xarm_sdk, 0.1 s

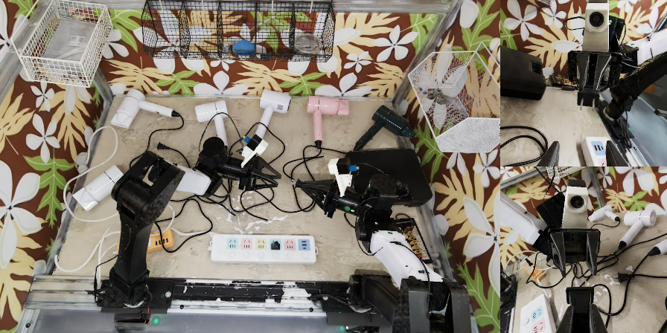R 250 -157 181, 42 90 -12, 81 -43 -41, 14. L 281 -74 164, -32 -95 1, -85 29 44, 41. Camera -119 -17 898, 52 2 -86, 2 -100 -1
right.set_servo_cartesian([250.3, -156.8, 180.7, -105.9, -65.0, -10.3])
right.set_gripper_position(123)
left.set_servo_cartesian([281.0, -73.8, 163.9, 88.2, -63.9, -16.9])
left.set_gripper_position(366)

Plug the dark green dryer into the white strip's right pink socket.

right.set_servo_cartesian([228.9, -151.9, 174.9, -124.1, -54.6, 2.1])
right.set_gripper_position(0)
left.set_servo_cartesian([289.4, -60.7, 165.5, 106.4, -63.1, -26.1])
left.set_gripper_position(375)
